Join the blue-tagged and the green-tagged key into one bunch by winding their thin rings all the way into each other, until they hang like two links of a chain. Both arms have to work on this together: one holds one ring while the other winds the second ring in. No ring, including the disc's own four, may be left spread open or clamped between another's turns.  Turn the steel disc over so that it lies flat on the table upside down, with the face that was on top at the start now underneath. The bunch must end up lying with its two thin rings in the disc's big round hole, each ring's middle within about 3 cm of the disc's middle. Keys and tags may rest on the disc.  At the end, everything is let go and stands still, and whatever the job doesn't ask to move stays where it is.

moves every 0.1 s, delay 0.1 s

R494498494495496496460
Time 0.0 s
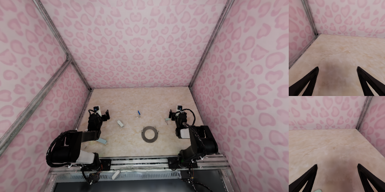C550 R570704376508533594600498492092 L406699373487533594599498515092

R489496488490492492460
R483493483486488489460
R479493481484485487472
R478500481481483486482
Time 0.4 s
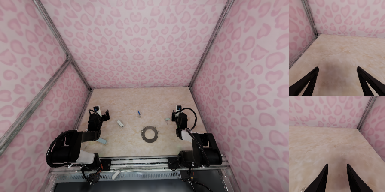C550 R567700372504539592599490500030 L406699373487533594599498515092

R479505478478483485495
R479506477478482485500
R478504475478481485500
R479503475479480485500
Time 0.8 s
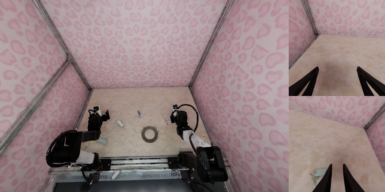C550 R561698366497554584596478518025 L406699373487533594599498515092

R479502474480480485500
R479500473481480485500
R479499472482479486500
R481498473483479486500
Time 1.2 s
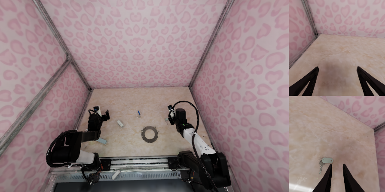C550 R555698360491569572586469540025 L406699373487533594599498515092

R482498473483478486500
R481500472483478486500
R481503472483477487500
R482508471483477487500
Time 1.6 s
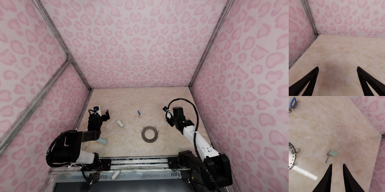C550 R550696354487579560572466561025 L406699373487533594599498515092

R484510471483477487500
R483509471484477487500
R483507473484476488500
R484507473485476488500
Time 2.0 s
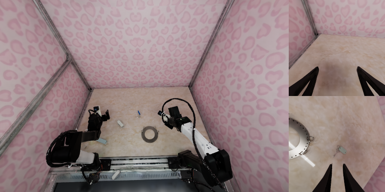C550 R545699347486589544551469580025 L406699373487533594599498515092

R485507473485476488500
R485507472485476488500
R486506473485476488500
R488506474485476488500
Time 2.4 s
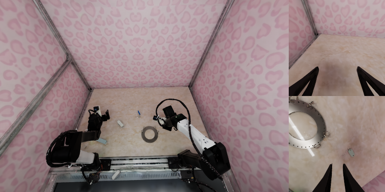C550 R539702341488595528528476593025 L406699373487533594599498515092

R489505474485477489500
R494503479489483491500
R496504481489484492500
R498505483489484492500
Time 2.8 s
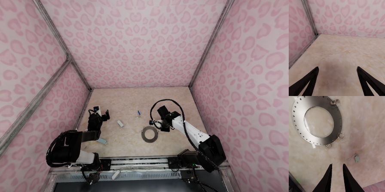C550 R536704336492598516508485598025 L406699373487533594599498515092

R497505485489484492500
R498506487490485493500
R500505489492487494500
R501505490492487495500
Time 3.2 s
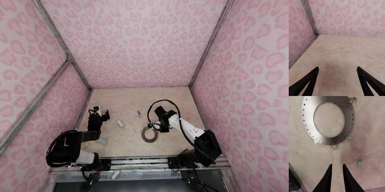C550 R534707334496600508494492600025 L406699373487533594599498515092

R501505490492488495500
R501505491492488495500
R501502491493491496500
R501499492495493497500
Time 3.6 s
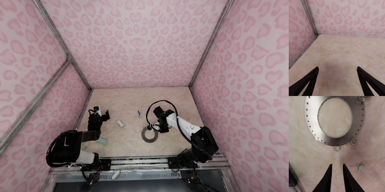C550 R534709334499600503485497599025 L406699373487533594599498515092

R502497492496495498500
R502497492496496498500
R502497493496497498500
R502497493496498498500
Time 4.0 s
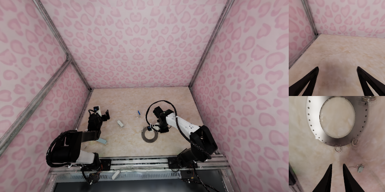C550 R534709333500600502482498598025 L406699373487533594599498515092

R501498493496498498500
R501499494497499499500
R501500496
R501500498
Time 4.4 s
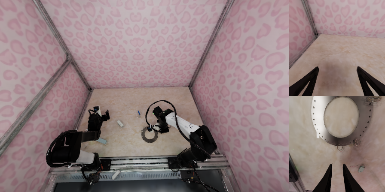C550 R535709332501600499481501598025 L406699373487533594599498515092

hold
hold
hold
R497504501500492501500
R494508502500484501500
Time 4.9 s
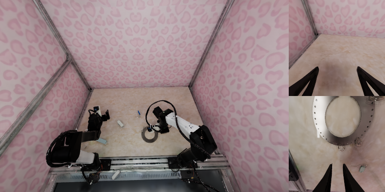C550 R535709332501600499479501598025 L406699373487533594599498515092

R492512503500478500500
R490514504500474501500
R489515504501473501500
R490515504501472501500
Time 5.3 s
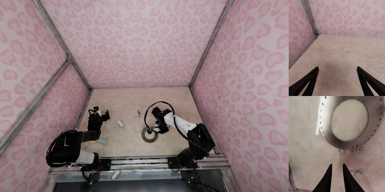C550 R533711333502600498458503591025 L406699373487533594599498515092

R490516503501472501500
R492516502501474501500
R494514501501479501500
R496513500501482501500
